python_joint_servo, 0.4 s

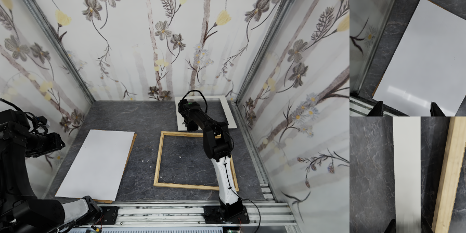R joints 19 135 115 -65 21 106, 470 -197 40, 19 -31 -93, -98 -6 -17, 24. L joints 35 74 84 -79 6 12, 227 449 248, 35 14 -93, 37 -93 0, 50. Camera -60 -60 803, 64 -1 -77, -1 -100 1
right.servo_j([0.338, 2.364, 2.009, -1.128, 0.363, 1.856])
right.gripper.move(0.024)
left.servo_j([0.615, 1.290, 1.466, -1.374, 0.107, 0.204])
left.gripper.move(0.050)

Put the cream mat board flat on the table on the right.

right.servo_j([0.311, 2.438, 2.036, -1.124, 0.393, 1.892])
right.gripper.move(0.018)
